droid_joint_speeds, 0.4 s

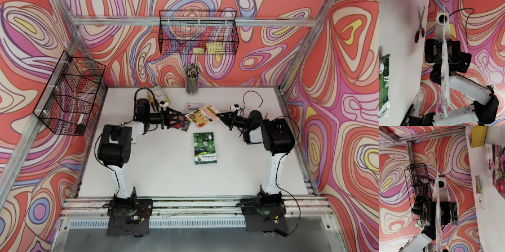R joints 4 122 50 76 -66 104, 424 -120 133, 35 94 3, -15 9 -98, 4. L joints -9 109 59 24 73 -73, 396 86 158, 13 -98 -12, 16 -10 98, 51. Camera -192 39 985, 54 -1 -84, -1 -100 0

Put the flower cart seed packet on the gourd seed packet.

[0.00, 0.00, 0.00, 0.00, 0.00, 0.00, 1.00, -0.22, 0.16, 0.11, 0.30, -0.18, -0.26, 0.46]
